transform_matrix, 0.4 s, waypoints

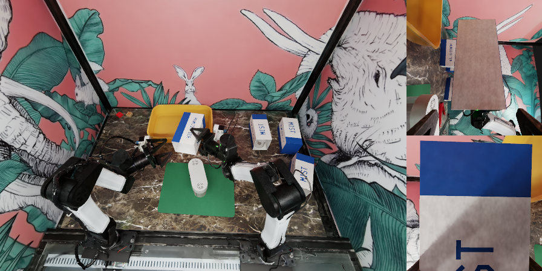R 403 7 196, 58 81 -8, 0 -9 -100, 79. L 339 122 185, 58 -81 6, 1 9 100, 95. Camera -106 -73 878, 60 5 -80, 8 -100 0
right matrix: 0.818 -0.004 0.576 0.403 -0.574 -0.091 0.814 0.007 0.049 -0.996 -0.077 0.196; gripper: 0.079
left matrix: 0.812 0.013 0.583 0.339 0.580 0.089 -0.810 0.122 -0.062 0.996 0.065 0.185; gripper: 0.095

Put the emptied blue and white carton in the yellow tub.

right matrix: 0.816 -0.009 0.578 0.404 -0.576 -0.094 0.812 0.007 0.047 -0.996 -0.082 0.195; gripper: 0.075
left matrix: 0.839 0.004 0.545 0.376 0.541 0.112 -0.834 0.066 -0.064 0.994 0.092 0.190
